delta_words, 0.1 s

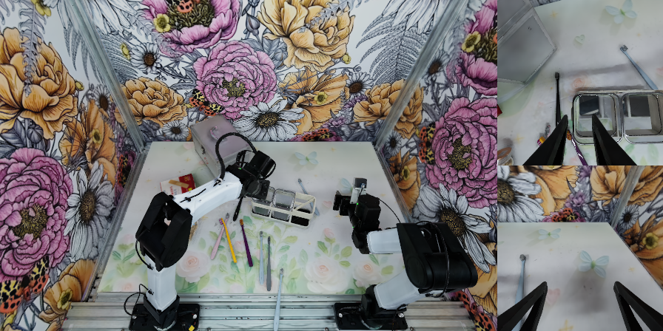R 379 784 523, 15 36 92, 99 -7 -13, 93. L 26 747 525, 16 85 50, 95 0 -30, 34. Camera 883, 0 76 65, 100 0 0

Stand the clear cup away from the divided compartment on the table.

L left 5 down 14 away 4 tipaway 0 close 2
